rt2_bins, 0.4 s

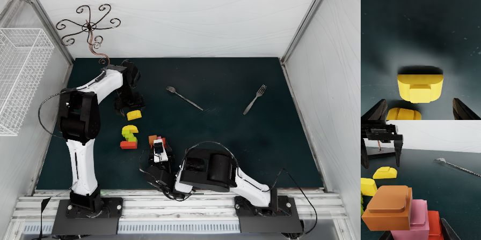R 243 76 37, 98 14 -13, 15 -99 2, 46. L 404 207 44, -2 -1 -100, 28 -96 0, 82. Camera -115 -15 861, 50 1 -87, -1 -100 -1

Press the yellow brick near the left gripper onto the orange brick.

0 128 128 128 128 128 128 142 128 128 128 128 128 128 27
